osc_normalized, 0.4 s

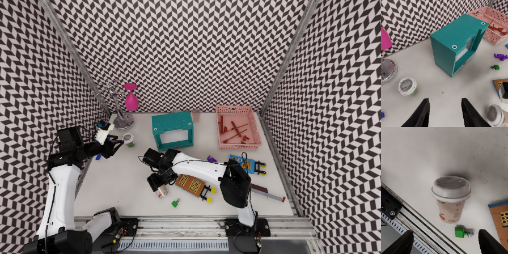R 162 97 116, -5 29 -95, 59 -76 -27, 79. L 295 278 287, 71 -49 -51, -57 -82 0, 38. Camera -119 -55 878, 64 1 -77, 0 -100 -1

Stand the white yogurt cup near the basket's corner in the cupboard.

[-0.014, 0.036, -0.196, -0.005, 0.007, 0.001, -0.67, 0.000, 0.000, 0.000, 0.000, 0.000, 0.000, 0.17]
